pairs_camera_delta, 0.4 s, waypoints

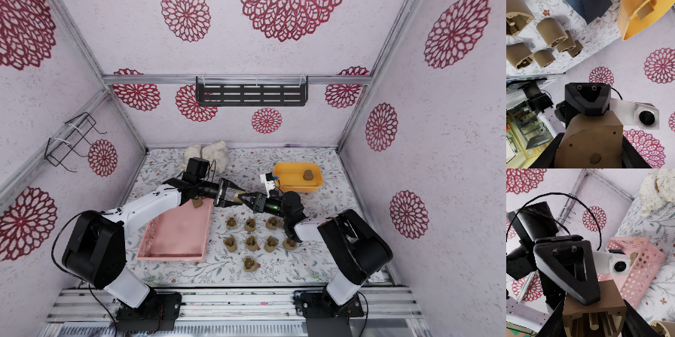R -37 107 704, -95 -26 18, 14 19 97, 45. L -48 105 698, 93 25 26, 22 -96 16, 43. Camera 799, 0 -64 -77

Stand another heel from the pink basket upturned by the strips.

R: position x=+16 y=+16 z=+5 rotation rx=-4.3 ry=+2.3 rz=-2.4 grip=-15 | L: position x=-16 y=-9 z=-3 rotation rx=-0.9 ry=-0.5 rz=-0.3 grip=+28
